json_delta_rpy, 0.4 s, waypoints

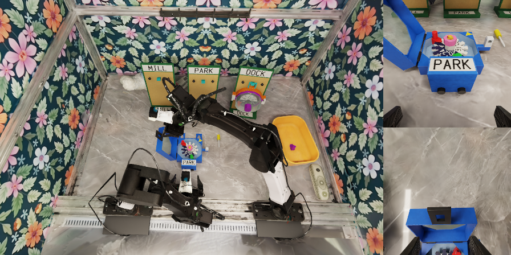R 273 161 193, 2 61 -80, 100 -4 0, 52. L 117 69 56, 93 -2 -37, -2 -100 -1, 91. Camera -187 37 990, 51 2 -86, 3 -100 0

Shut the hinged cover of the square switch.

{"right": {"position": {"x": -6.8, "y": 34.6, "z": -30.5}, "rotation": {"roll": -0.5, "pitch": 0.5, "yaw": 0.1}, "grip": 0.58}, "left": {"position": {"x": 59.1, "y": -8.2, "z": -19.3}, "rotation": {"roll": 0.2, "pitch": -0.4, "yaw": -0.4}}}
